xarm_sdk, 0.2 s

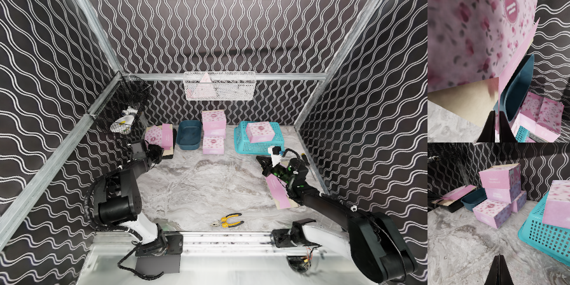R 329 -177 176, 78 60 -20, 57 -80 -18, 0. L 459 352 111, 79 -21 -58, 55 -18 82, 6. Camera -60 72 799, 63 -3 -78, -5 -100 0
right.set_servo_cartesian([328.9, -177.2, 176.0, -138.5, -74.7, -5.2])
right.set_gripper_position(0)
left.set_servo_cartesian([458.9, 351.6, 111.2, 125.3, -1.6, 73.7])
left.set_gripper_position(57)

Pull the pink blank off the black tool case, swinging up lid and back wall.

right.set_servo_cartesian([328.6, -177.1, 175.9, -138.5, -74.6, -5.1])
left.set_servo_cartesian([463.3, 348.2, 112.1, 125.9, -3.7, 73.6])
left.set_gripper_position(0)
